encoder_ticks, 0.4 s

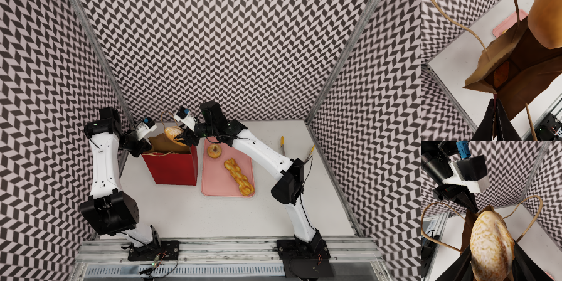R joints 46 126 131 -31 -30 -13, 365 198 312, 18 90 -39, 98 -21 -2, 53. L joints 18 89 99 -80 29 57, 333 324 270, 42 -37 -83, -69 -72 -2, 2. Camera -131 62 879, 63 1 -78, -1 -100 -1
2575,3483,3542,1696,1710,1905,53,2248,3065,3176,1135,2383,2700,2

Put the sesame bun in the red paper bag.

2590,3515,3593,1672,1699,1888,41,2248,3067,3179,1126,2378,2701,1
